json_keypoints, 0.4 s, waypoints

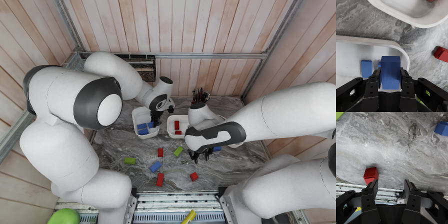R 174 -126 111, -35 -17 -92, 26 -96 8, 47. L 408 140 116, -9 25 -96, -93 -36 -1, 29. Camera -125 58 879, 63 -1 -77, -1 -100 0
{"right": {"points": [215.8, -106.5, 222.2, 165.5, -94.1, 108.9, 182.8, -158.7, 114.0]}, "left": {"points": [419.3, 109.6, 231.2, 385.4, 131.2, 115.4, 431.3, 149.0, 115.8]}}

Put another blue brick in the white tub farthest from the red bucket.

{"right": {"points": [167.1, -68.2, 187.1, 104.7, -58.9, 79.6, 132.2, -120.5, 79.5]}, "left": {"points": [513.2, 143.0, 214.9, 494.7, 172.6, 99.7, 513.9, 178.4, 99.8]}}
